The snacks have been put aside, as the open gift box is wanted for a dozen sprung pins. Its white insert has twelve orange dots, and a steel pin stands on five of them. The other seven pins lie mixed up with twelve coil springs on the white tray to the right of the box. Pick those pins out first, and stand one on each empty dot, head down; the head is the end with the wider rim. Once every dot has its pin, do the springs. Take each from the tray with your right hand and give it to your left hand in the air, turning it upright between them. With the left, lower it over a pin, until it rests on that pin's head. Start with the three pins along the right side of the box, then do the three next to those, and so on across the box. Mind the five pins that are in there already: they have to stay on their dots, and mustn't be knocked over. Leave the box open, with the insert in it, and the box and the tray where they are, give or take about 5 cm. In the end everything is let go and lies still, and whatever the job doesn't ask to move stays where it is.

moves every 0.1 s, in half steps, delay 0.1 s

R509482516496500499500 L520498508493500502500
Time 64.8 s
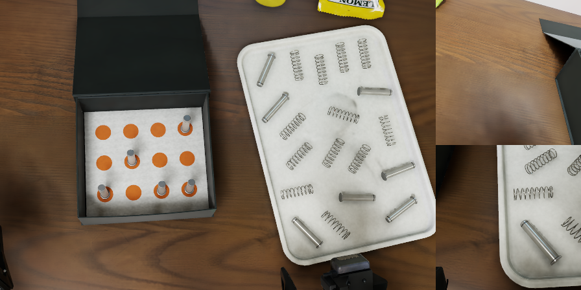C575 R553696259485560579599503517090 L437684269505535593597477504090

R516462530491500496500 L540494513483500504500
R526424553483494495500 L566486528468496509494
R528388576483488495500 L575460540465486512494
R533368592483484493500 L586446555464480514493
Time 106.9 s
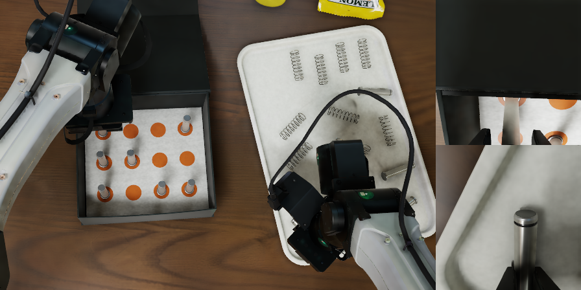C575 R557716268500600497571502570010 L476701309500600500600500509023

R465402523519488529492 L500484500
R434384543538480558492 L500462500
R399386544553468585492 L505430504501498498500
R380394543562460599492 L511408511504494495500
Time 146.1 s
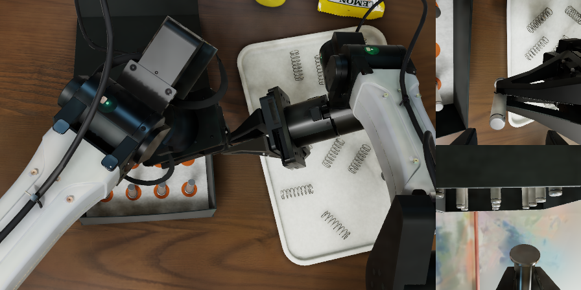C575 R519685296413545482519498402010 L515673297550586512584449516039

R500490496 L508542490490502505500
R499494497 L507540492490502505500
L508542490490502505500
L506536491490502505500
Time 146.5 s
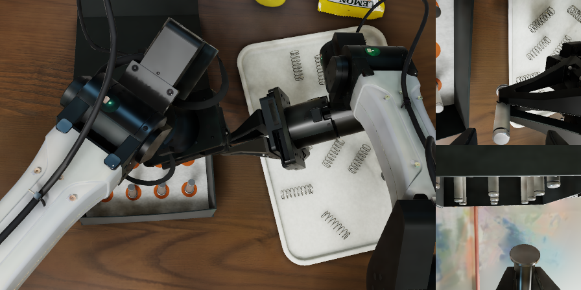C575 R519684296412545482519498402010 L516675296549587511585450517039

L505522493495500502500
L501506496
hold
L500496500
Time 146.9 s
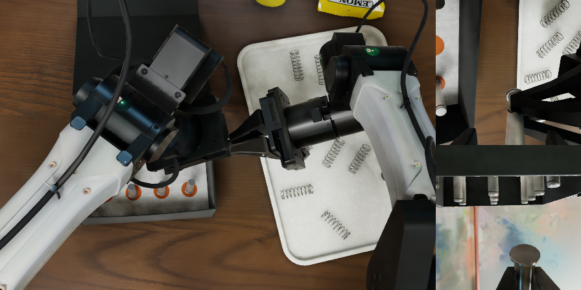C575 R519684296412545482519498402010 L516679295548588508586452518039

L499496502
L499496502
L500496500
L500496500
L500496500
L498496499
L498496499
L500496500
L500494500
L500494500
L499494502500500500460
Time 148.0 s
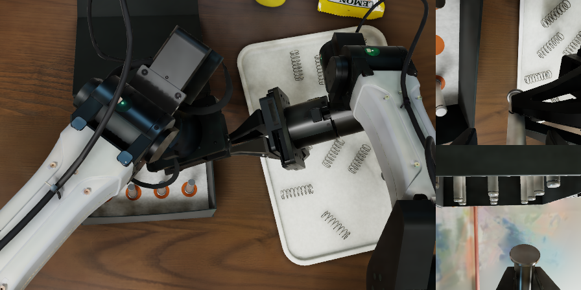C575 R519684296412545482519498402010 L516679295548588508586452518039

L499494502500500500460
L499494502500500500486
L497496501499500502491
L497496503502500501491
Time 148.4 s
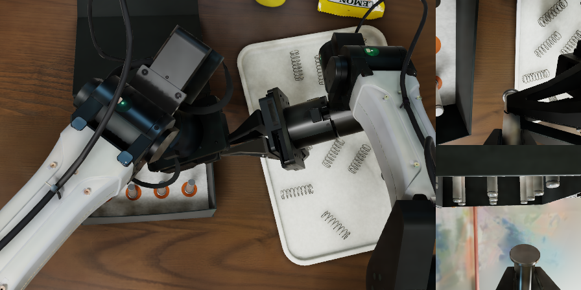C575 R519684296412545482519498402010 L517679295549587508585451518010

L499494504502500501491
R502500501503500499521 L499496504
R504500501503500499521 L499494502
R524492505501500498515 L500496504
R544484509 L502494505
R588490517511498483500 L486496518505502515491
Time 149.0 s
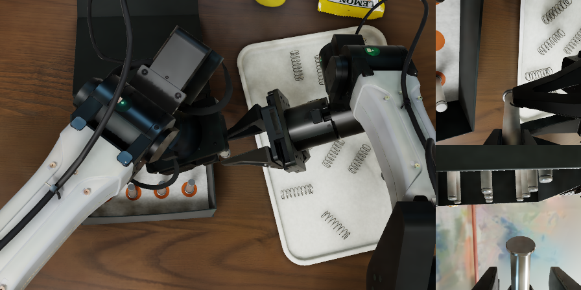C575 R520681294412544480519494402030 L516678295548588507586452519010

R623510525521496468500 L471500531505504530491
R649540515525492447500 L444512562510510556491
R657560506524486432500 L421534581511514577491
R662564497524482421500 L416550588509514570491
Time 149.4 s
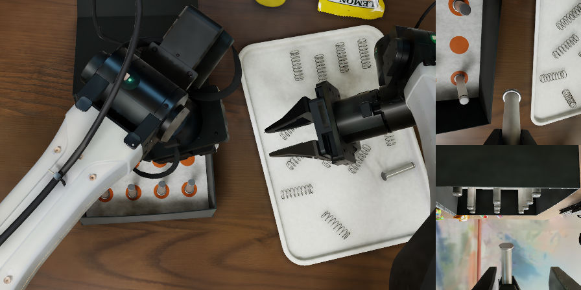C575 R540683297422561486518500402030 L510675298526596505595473515010

R667558497526480416500 L417554586509512553491
R674552495525482413500 L434554558503508536491
R676554489520482411500 L453550533498504523491
R675556480511484412500 L475540514496504516491
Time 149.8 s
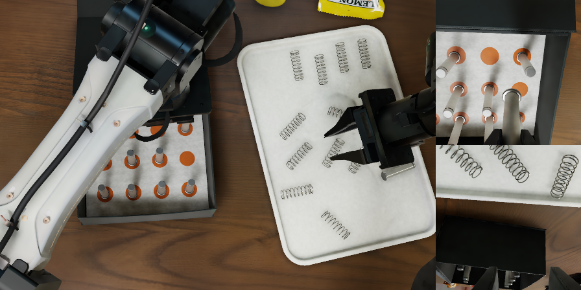C575 R565690298454589495527509404030 L501680309507599508599492509010

R674556478506484414500 L484534507494502510491
R648558478502486428500 L487530506494500509491
R623560477500488440500 L491528507495500507491
R578554477494492461500 L491528507496500505491
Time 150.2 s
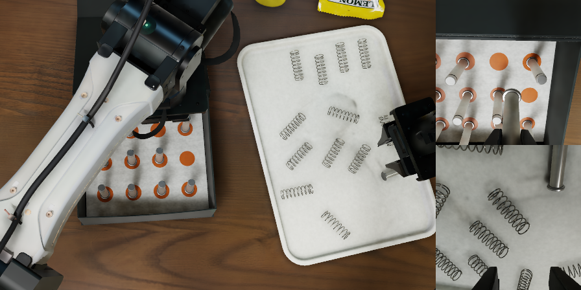C575 R586700298489599501535505407030 L500681309505600508599494508010

R547544478492494476500 L490528505495500507491
R529526486494498487500 L489526502493498506491
R521518489495500491500 L493520502496498505491
R520510493497500492500 L496510500
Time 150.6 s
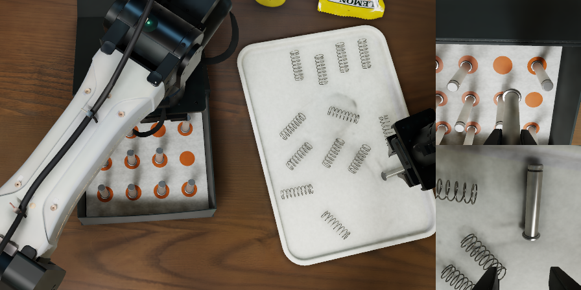C575 R590704296496600500538501407030 L499684310503600506600497509010

R519510495496500494500
R517510494496500494500
R517510494496502494500
R515510495496502494500
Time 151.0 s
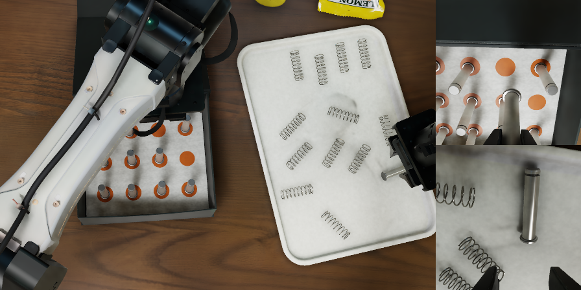C575 R591704296498600499538500408030 L499684310502600506600497509010

R509510495
R504510495
R501508496 L501496498
R501508498 L500494500
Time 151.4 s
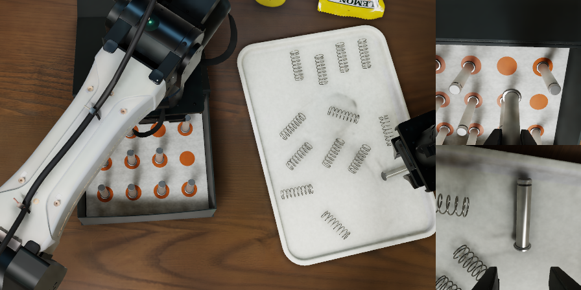C575 R592704295500600499538499407030 L499685309502600505600498509010

R498506499 L500494500
R498506499 L502494501
R498506499 L502494501
R498504499 L502494501
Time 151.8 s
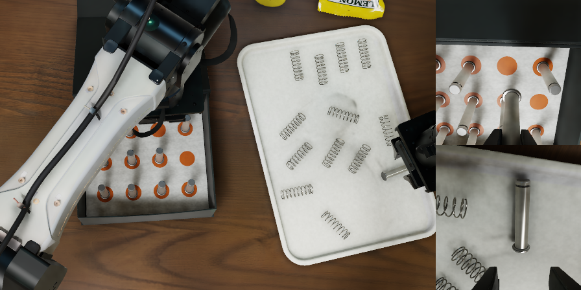C575 R592705295500600498538498407030 L499685309502600505600498509010

L502494501
L502494501
L502494501
R504522501 L499512502497500501491
R507544503499504502500 L496530505495500502491
R505558498 L496552505492500503491
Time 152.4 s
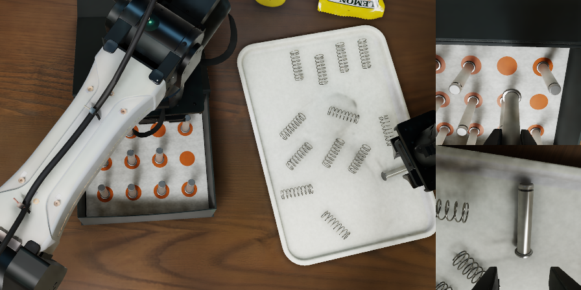C575 R593708296500600499537499407030 L498685309502600505600498509010

R503560493 L495574502491500505491
R500542496 L494582500490502505491
R498528495 L495580496490502505491
R499512497 L497564497492502503491
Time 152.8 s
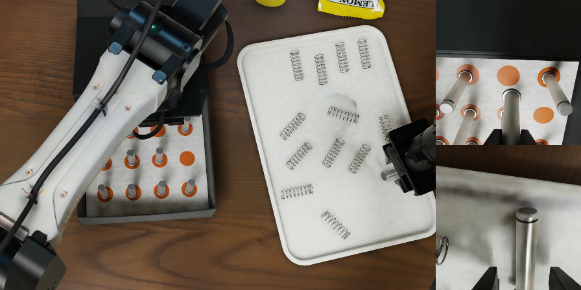C575 R593717295499600497537498407030 L498693310501600504600499509010

R498504499 L497556497492502503491
L497542497495502502491
L497534497495502502491
L495528496495502502491
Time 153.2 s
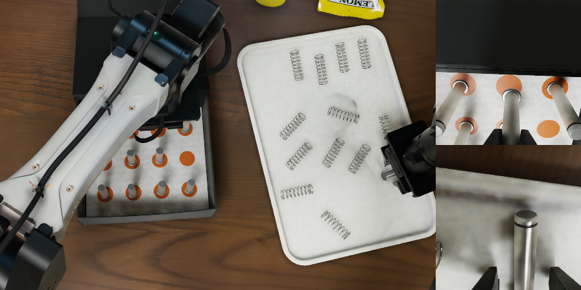C575 R593717295499600497537498407030 L498697310500600503600499509010

L497522497
L499522497
L498520499
L498518499
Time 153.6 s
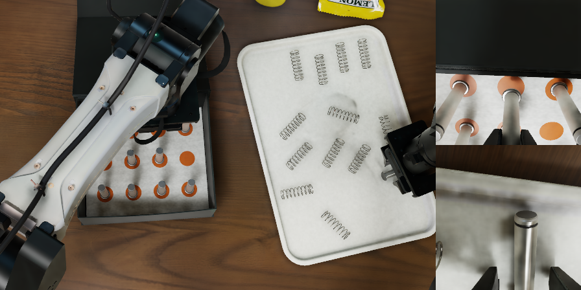C575 R593717295499600497537498407030 L498698310500600503600499509010

L499516497
L499514497
L501512498
L501508498
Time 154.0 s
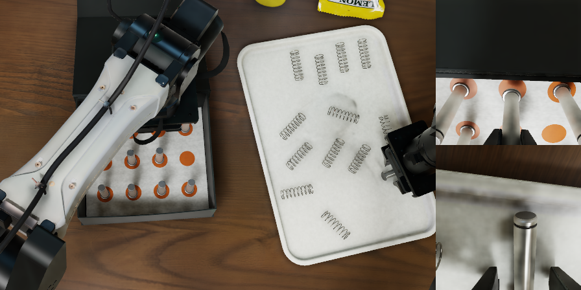C575 R593717295499600497536498407030 L497700310500600502600500508010

L501504498
hold
hold
hold
R500500500502500501471 L502502501
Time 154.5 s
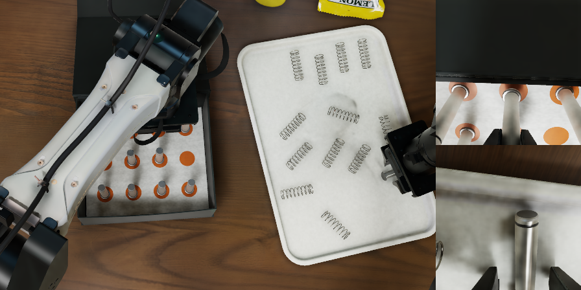C575 R593717295499600498536498407030 L497700309499600502600500508010

R500500500500500500471 L502504501
R501500498500500500491 L500508500
R501498498500500500492 L501510498
R501498498500500500492 L501508498
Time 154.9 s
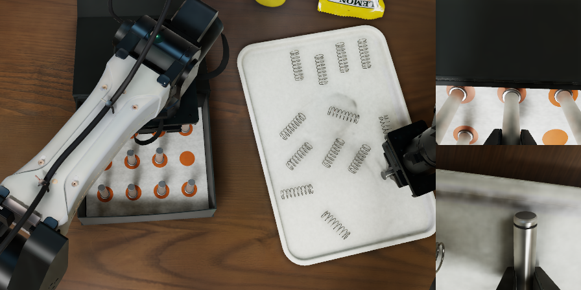C575 R593717296499600498536499407010 L498701309500600502600500508010

hold
R501490503503500499492 L500500500500498500515
R502480505505500498492 L500500500500500500515
R501456503 L500500500500500500511
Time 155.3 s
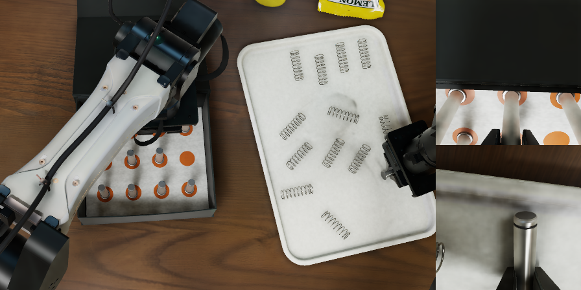C575 R593717296499600498536499407010 L498702309500600502600500508023

R499430502503498499492 L500498500
R468406498513466511492 L500484500
R444390510530434522492 L500468500
R415398508543404532492 L501444503
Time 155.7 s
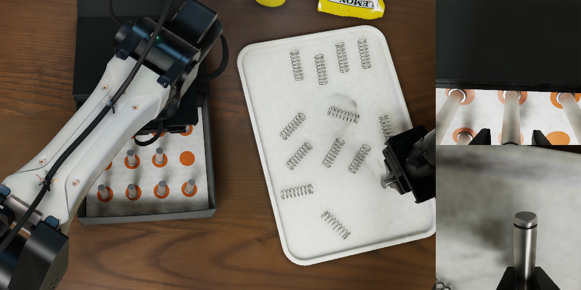C575 R589710291493600495545499411010 L497701309499600500600501508023

R394422497550388537492 L507424509506500496500
R379442485556378539492 L512416503504486489500
R369448483563374537492 L516418491500472483500
R367442489575374534492 L523428475491448473506
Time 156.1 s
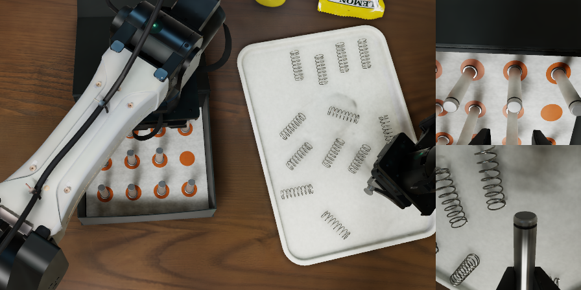C575 R574702287472596507580528447010 L497691308500600499599500512023

R367438489582376532492 L532432463485430466505
R368436487590380529492 L534426451478418463506
R367438484597384527492 L533416442474412462500
R366436480604390526492 L533414438469410464506
